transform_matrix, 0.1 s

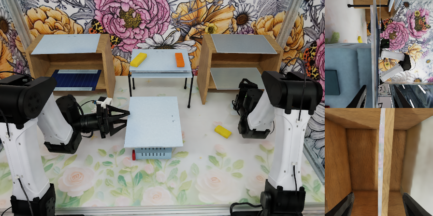R 504 -356 110, 98 -19 -2, -2 -1 -100, 71. L 299 107 139, 19 -98 -1, 0 -1 100, 40. Camera -246 11 664, 75 -3 -66, -3 -100 2
right matrix: -0.187 -0.018 0.982 0.504 -0.982 -0.006 -0.187 -0.356 0.009 -1.000 -0.017 0.110; gripper: 0.071
left matrix: 0.982 0.002 0.190 0.299 0.190 -0.011 -0.982 0.107 0.000 1.000 -0.011 0.139; gripper: 0.040

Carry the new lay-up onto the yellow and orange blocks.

right matrix: -0.187 -0.020 0.982 0.504 -0.982 -0.004 -0.187 -0.356 0.008 -1.000 -0.019 0.110; gripper: 0.070
left matrix: 0.980 0.006 0.199 0.292 0.199 -0.015 -0.980 0.099 -0.003 1.000 -0.016 0.139
